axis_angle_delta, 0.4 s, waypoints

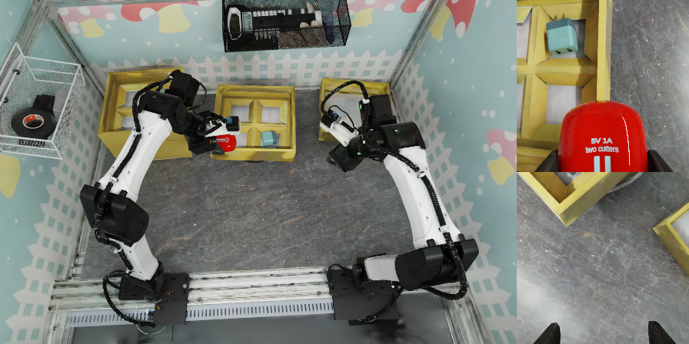R 305 -225 249, 38 28 -88, 68 -73 6, 57. L 354 100 241, 12 -52 -85, -99 2 -16, 55. Camera -121 2 979, 45 -1 -89, -2 -100 0

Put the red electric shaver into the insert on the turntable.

right position: -2.6 -4.5 -0.9; rotation: 0.00 0.23 -0.97 13.5; gripper: 5.6
left position: 6.1 -2.3 -0.7; rotation: 0.00 -0.96 -0.29 2.6; gripper: 4.4
